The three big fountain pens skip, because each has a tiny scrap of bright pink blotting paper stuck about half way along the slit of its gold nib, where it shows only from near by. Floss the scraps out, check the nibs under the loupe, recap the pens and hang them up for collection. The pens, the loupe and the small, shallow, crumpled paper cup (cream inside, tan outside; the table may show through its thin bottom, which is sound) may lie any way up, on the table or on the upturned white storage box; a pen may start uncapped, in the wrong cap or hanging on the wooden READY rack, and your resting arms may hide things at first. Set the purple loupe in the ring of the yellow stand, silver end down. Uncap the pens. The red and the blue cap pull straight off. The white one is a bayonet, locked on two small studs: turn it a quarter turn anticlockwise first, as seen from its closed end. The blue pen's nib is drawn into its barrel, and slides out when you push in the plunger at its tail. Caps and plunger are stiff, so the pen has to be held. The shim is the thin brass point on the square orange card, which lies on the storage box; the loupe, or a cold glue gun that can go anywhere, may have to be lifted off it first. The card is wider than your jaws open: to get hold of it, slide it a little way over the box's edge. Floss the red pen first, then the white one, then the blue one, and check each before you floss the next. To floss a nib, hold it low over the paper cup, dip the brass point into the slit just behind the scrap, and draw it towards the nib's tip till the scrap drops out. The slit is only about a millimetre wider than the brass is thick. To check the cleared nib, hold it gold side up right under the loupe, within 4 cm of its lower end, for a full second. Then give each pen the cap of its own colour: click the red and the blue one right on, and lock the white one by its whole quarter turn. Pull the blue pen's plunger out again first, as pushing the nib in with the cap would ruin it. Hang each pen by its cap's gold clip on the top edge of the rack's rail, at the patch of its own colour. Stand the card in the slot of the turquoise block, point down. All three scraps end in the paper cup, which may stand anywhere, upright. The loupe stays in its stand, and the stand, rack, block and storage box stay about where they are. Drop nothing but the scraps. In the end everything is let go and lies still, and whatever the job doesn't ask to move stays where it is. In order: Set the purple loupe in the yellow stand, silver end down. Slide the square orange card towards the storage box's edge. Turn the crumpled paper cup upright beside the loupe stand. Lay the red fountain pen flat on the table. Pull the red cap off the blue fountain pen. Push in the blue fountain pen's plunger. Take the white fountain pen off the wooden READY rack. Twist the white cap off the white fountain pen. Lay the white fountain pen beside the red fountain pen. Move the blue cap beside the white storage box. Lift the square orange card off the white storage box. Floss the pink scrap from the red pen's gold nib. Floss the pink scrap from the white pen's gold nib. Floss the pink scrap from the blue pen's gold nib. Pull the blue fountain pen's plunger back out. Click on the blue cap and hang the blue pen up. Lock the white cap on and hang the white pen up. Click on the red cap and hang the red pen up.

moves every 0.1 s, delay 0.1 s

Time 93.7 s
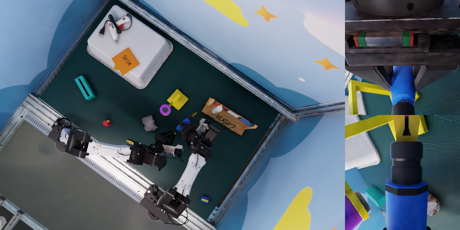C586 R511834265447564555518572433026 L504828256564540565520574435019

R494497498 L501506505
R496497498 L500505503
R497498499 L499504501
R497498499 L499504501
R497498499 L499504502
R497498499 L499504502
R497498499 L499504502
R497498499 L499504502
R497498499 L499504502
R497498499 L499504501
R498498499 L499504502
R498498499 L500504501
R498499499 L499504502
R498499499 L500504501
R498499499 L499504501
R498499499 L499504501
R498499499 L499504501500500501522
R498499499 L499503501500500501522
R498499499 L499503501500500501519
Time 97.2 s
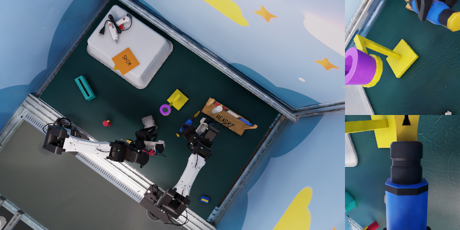C586 R516839261459577550549564441026 L479825259560553559520562424039

R534542469489458450490 L426482532472495496500
R537546466485453448490 L420483532470496497500
R533543473485459456490 L421485531470496498500
R528542478486467466490 L425487526471498498500
R519538487490479479490 L431492520473500499500
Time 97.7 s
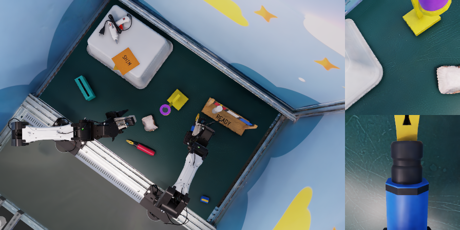C586 R527853252491595529595517474026 L448816277558568546534531411039

R513537492493488488490 L432497516473503501500
R507533495494494495490 L447498507478505501500
R503529497495497498490 L461497499483508501500
R502522498496499499490 L483495488490511499500
R500518497497500500490 L495490488495511497500
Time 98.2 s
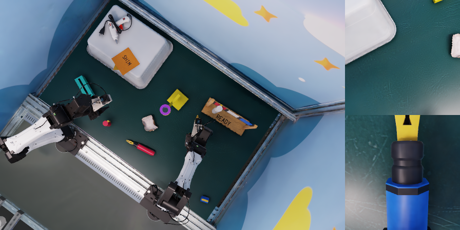C586 R532861250502597524599501487026 L424816288553579529544504410039

R499516495496500501490 L501487490500509496500
R498515495496500502490 L503485494502506495500
R498514495495500502490 L503484498503504495500
R498514494495500502490 L503483499504503495500
R497514494495500502490 L502485500504502496500
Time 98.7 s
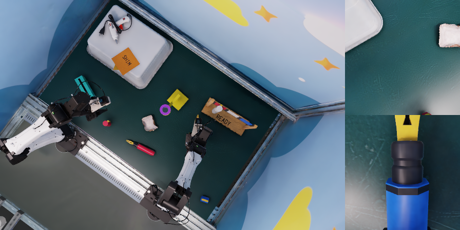C586 R532862250503597525599501487026 L423816285555581522538499407039

R498512495496500502490 L501491501503501498500
R498507496497500501524 L501497501
R499503497498500500524
R499501498499500500521
R499501498
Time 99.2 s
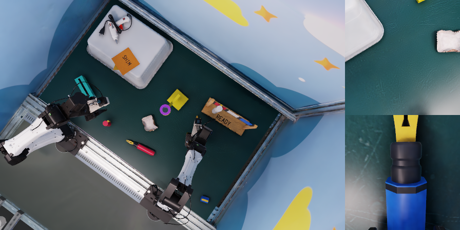C586 R532865249501598522599501487048 L423813285558578523536501407039

R499501498
R499501498
R499501498
R499501498
hold
hold
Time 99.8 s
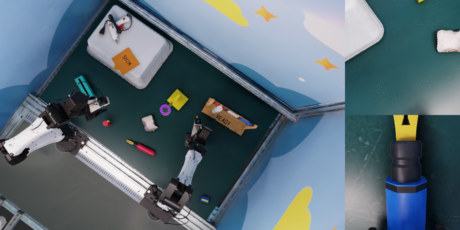C586 R532865249501598521599501487048 L423813285558578523536501407039

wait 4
R500494500
R500489500
R500477500
R501464501
R506454508509502496508
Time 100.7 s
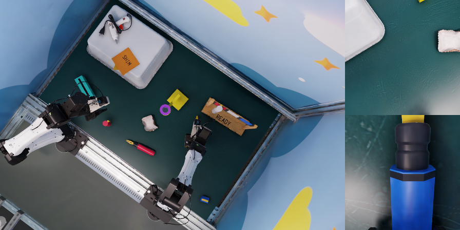C586 R530865247499598517599503487048 L423813285557579523537501407039

R510449513517504493508
R516454520530508489500
R520463525540511486500
R526467534552515483500
R535461546562517479500
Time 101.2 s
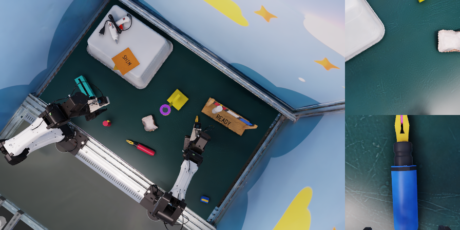C586 R531855248510592538598497482056 L423813285557579523537501407039

R540450555568518477500
R544438559571517475500
R544431557573518474500
R543432551574519474500
R537435541568517476500
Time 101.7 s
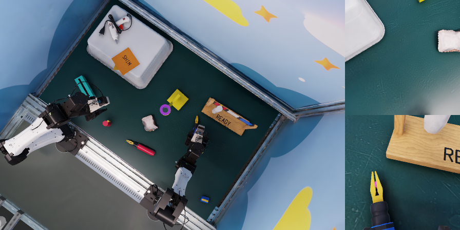C586 R539855259532559574593494465056 L423813285557579523537501407039

R532431534565516477500
R523431524555512480500
R516435515545509484500
R511439507534507488500
R508443504526504491500
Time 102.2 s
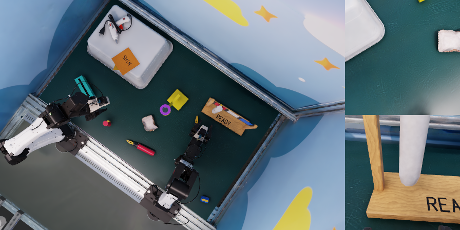C586 R547850269549517586587498451056 L423813285557579523537501407039

R506454503519503493500
R504466502514502496500
R503472502511502497500
R503477502509501497500
R502481502507500497500
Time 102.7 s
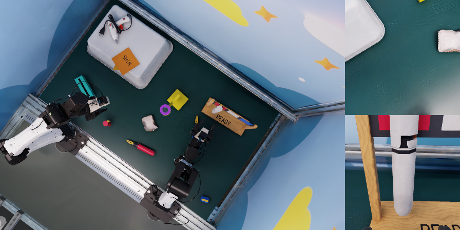C586 R548843269551505586586500449056 L423813285557579523537501407039

R501484501506500498500
R501487500505500498500
R500488500504500498500
R500488500504500497500
R501488500504500497500
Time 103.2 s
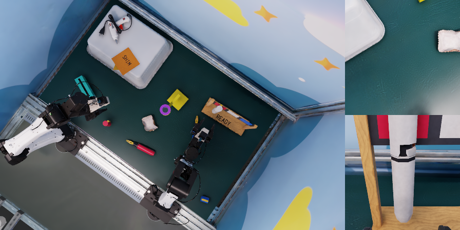C586 R549841269551503586586501448056 L423813285557579523537501407039

R500488500504500497500
R500489500504500497500
R500489500503500498500
R500491500503500498500
R500492500503500498500
R500495500
R500496500
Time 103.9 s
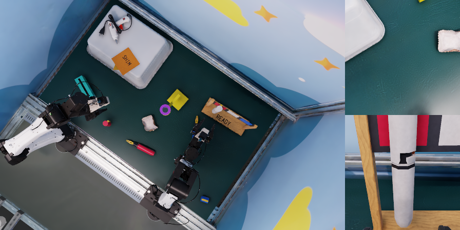C586 R549839270552501586586501448056 L423813285557579524537501407039

R500495500
R500495500
R500495499
R500496499
R500495500
R500495500
R500495500
R500495499
R502498504
R504501508
R508506517501500498500
R511512523
R514511526501500498500
R514510526
R512509521499500499500
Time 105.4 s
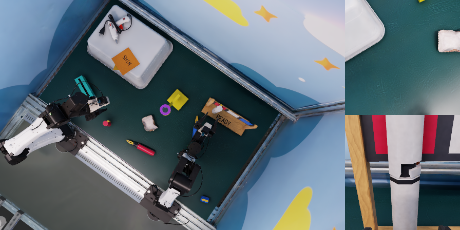C586 R553840278551497586586501449056 L423813285557579524537501407039

R510509517
R508515513496500501500
R507520512494500503500
R505524508493500504500
R503525505492500504500
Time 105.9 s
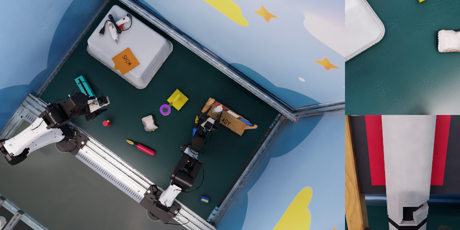C586 R557835284551489585586501449056 L423813285557579524537501407039

R502527503491500504500
R501527502491500505500
R501526502491500505460
R501525502491500505460
R501524502491500505463
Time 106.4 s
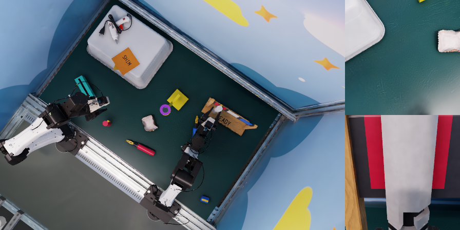C586 R557835285551488585586501449032 L423813285557579524537501407039

R501522502491500505475
R501521502491500505475
R501520501491500505475
R501518501491500505490
R501516501491500505490
R500509501491500505490
R500502500491500505490
R499494499491500505490
R499490498490500505490
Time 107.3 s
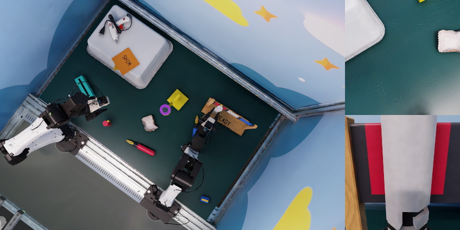C586 R557832285551486585586501449026 L423813285557579524537501407039

R500498499488500506490
R500508500487500507490
R501522501485500508490
R501530501484500508490
R501531501485500508490
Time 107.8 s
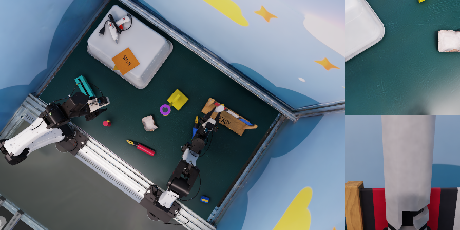C586 R557822284551482584586501449026 L423813285557579524537501407039

R500529501486500507490
R500527501486500507490
R500527501486500507490
R500526501487500507490
R501523501489500506490
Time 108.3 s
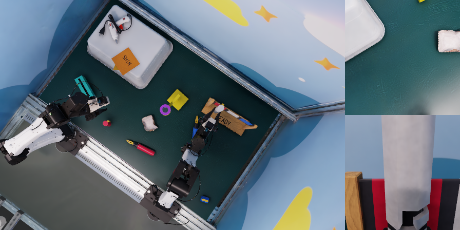C586 R557824284551486585586501448026 L423813285557579524537501407039

R501523502490500506490
R501523502491500505490
R501519502492500504490
R501514501495500503490
R500509500497500502490
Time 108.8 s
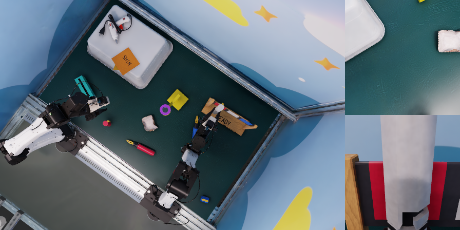C586 R557828284551494586586500448026 L423813285557579524537501407039

R500505500
R500504500
R500503501
R500502501
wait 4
R500498500 L503502502493501500519
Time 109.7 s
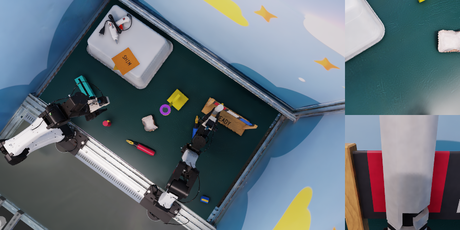C586 R557829284551496586586500449026 L423813285557579524537501407039

R501495500 L506504505487500501519
R501489500 L513507510472500502511
R500482500 L517511509461501503500
R496477495 L520513508451499501500
R493473490 L521513501445499498500
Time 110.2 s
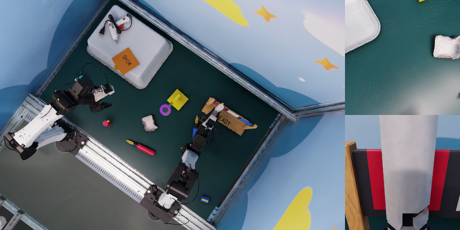C586 R557829284552499586586500448026 L428815293555583505542478412058

R486475478 L520510497442495494500
R481480469 L521507496440491491500
R473480460 L520502495442488490500
R468475456 L520498496446486489500
R462470456503500496490 L514492494459489491500
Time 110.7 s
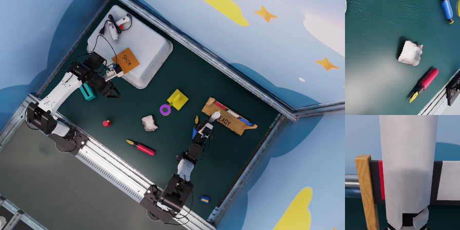C586 R550823273552501586586500448026 L437823300562568461547428449058

R459468457502500495490 L509489492471492493500
R451480471495500487490 L505487491482496495500
R444492483488501480490 L502489492487498497500
R443506497481502475490 L500493493490499499500
R448513501478504471490 L498496493491499500500
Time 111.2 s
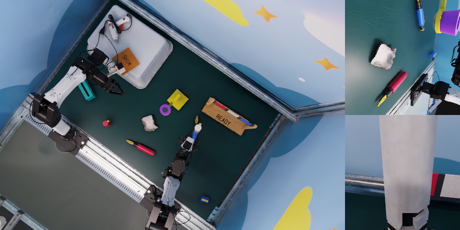C586 R528813260548496588587488452026 L441821300570553453544415471058

R449513503476507466490 L498498493491499500500
R446511503475507461490 L497498493491499501500
R441512504474507457490 L497499494492499501500
R442513504473508455490 L498500495494499501500
R445511512478508460490 L499500497497500500500
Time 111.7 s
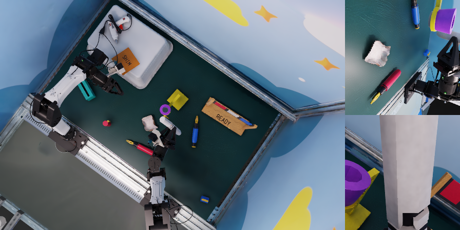C586 R500819263543504590572439468026 L441820299571550450544414476058

R448506518484508465490 L499501498
R454509530492508477490 L499502499
R457515537497508486490 L499502499
R458518542501507494490 L499502500
R457519543503505498490 L499502500
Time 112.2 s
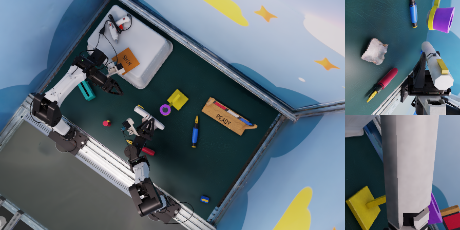C586 R476828274547506588543411483026 L441820299571549449544413479058

R465514535504504501490 L500502500
R473511526504503501490
R487506513504503501490
R495505506503502501490
R498503501502502501490
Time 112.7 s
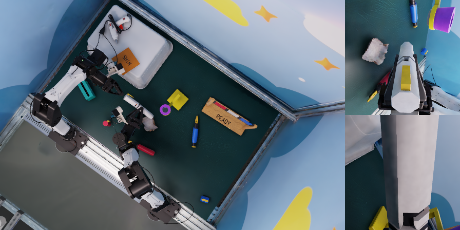C586 R464833286549504587541411481026 L441820299571549449544413479058

R498501501503501502490
R498501502503501502490
R497501502503500502490
R497501502
R498500501
